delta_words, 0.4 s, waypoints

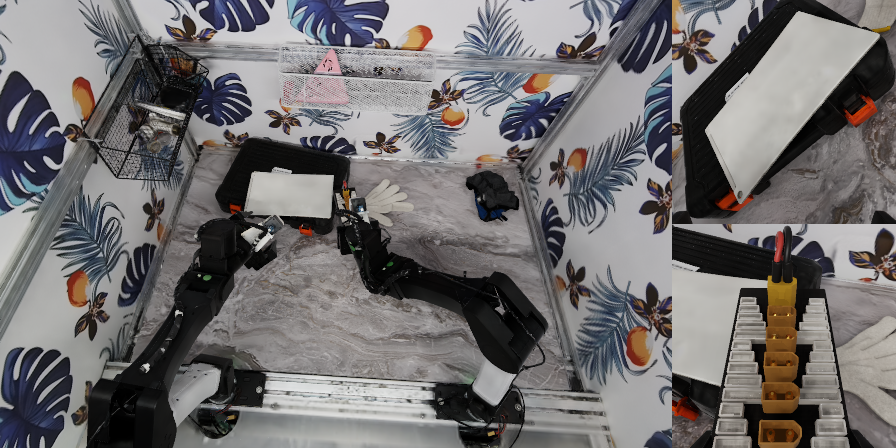R 53 792 488, -19 42 89, 98 2 20, 61. L -177 754 442, 29 50 82, 61 56 -56, 90. Camera 944, 1 85 52, 100 -1 0

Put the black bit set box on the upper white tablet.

R left 44 up 6 away 29 tipnear 2 ccw 10 tipright 2 close 40 L left 15 down 4 near 16 tipnear 1 cw 1
